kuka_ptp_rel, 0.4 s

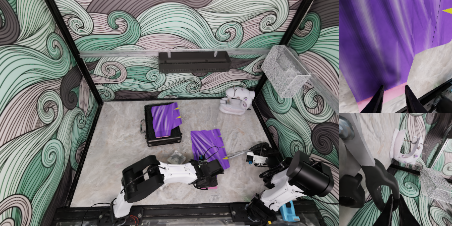R joints -44 98 8 76 -41 -110, 300 -437 90, 98 -2 -17, 17 18 97, 10. L joints -71 114 72 -22 2 -73, 138 -129 22, 10 -42 -90, -1 -91 42, 36. Camera -116 75 884, 64 -1 -77, -2 -100 -1

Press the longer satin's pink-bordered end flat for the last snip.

R: PTP_REL {A1 -0.34, A2 0.31, A3 0.10, A4 -0.52, A5 -0.34, A6 0.17}
R: GRIP(0.0)
L: PTP_REL {A1 0.11, A2 -0.03, A3 0.18, A4 -0.37, A5 0.03, A6 0.07}
L: GRIP(35.6)
